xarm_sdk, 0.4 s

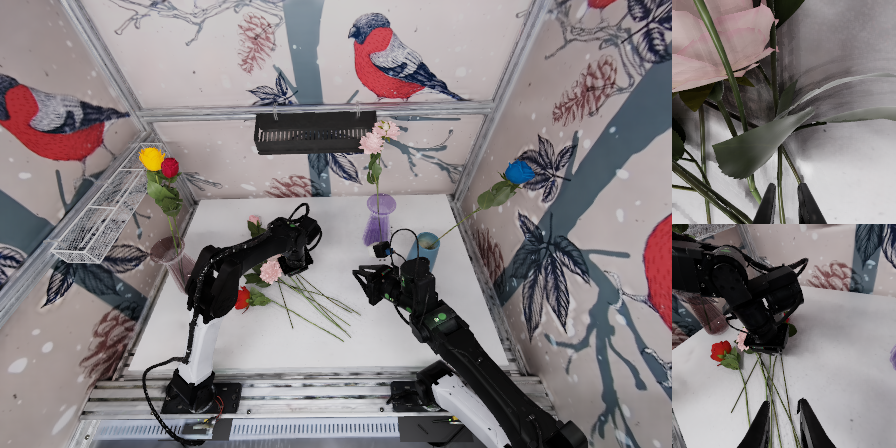R 251 -124 229, 65 68 -33, 63 -73 -26, 23. L 369 79 34, 10 9 -99, 46 -89 -4, 17. Camera -120 -74 871, 64 1 -77, -1 -100 -2
right.set_servo_cartesian([250.9, -124.0, 228.9, -141.3, -65.0, 5.0])
right.set_gripper_position(210)
left.set_servo_cartesian([369.0, 78.9, 34.1, -177.8, -7.6, 27.3])
left.set_gripper_position(156)

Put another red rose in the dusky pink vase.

right.set_servo_cartesian([250.9, -124.1, 228.9, -141.3, -64.9, 5.0])
right.set_gripper_position(219)
left.set_servo_cartesian([366.6, 80.5, 23.6, -176.6, -6.9, 27.0])
left.set_gripper_position(144)
